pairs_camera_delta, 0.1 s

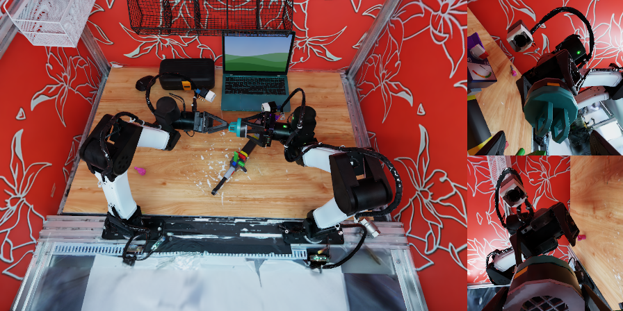R 40 -92 805, -98 -14 12, 3 51 86, 63. L -31 -101 813, 99 10 -8, -9 5 -100, 76. Camera 869, 1 -46 -89

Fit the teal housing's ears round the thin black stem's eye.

R: rotation rx=+0.1 ry=+0.0 rz=+0.0 grip=-11 | L: position x=+13 y=+3 z=-5 rotation rx=+0.0 ry=-0.7 rz=-0.3 grip=+1
